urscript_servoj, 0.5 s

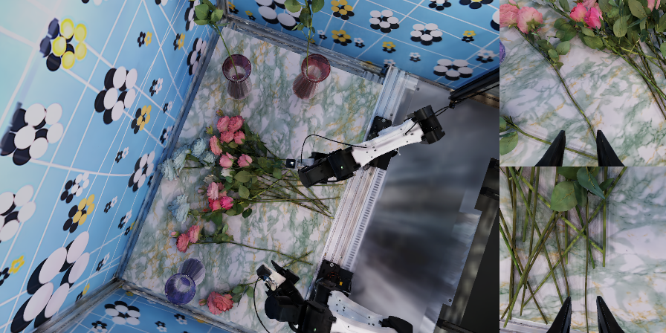R joints 46 89 69 -61 5 32, 224 -94 118, 18 6 -98, 23 -97 -2, 23. L joints 6 54 51 -54 21 21, 243 269 184, 54 -30 -79, -38 -92 8, 29. Camera 405 40 1210, 2 -6 -100, -93 -36 0
servoj([0.8062, 1.5521, 1.2102, -1.0581, 0.0841, 0.5598]) # right
rq_move(192) # right
servoj([0.1068, 0.9370, 0.8933, -0.9486, 0.3589, 0.3621]) # left
rq_move(175) # left

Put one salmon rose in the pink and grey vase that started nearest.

servoj([0.8103, 1.5580, 1.2006, -1.0584, 0.1095, 0.5690]) # right
rq_move(193) # right
servoj([0.2396, 1.0291, 0.9167, -0.9751, 0.8336, 0.8800]) # left
rq_move(174) # left
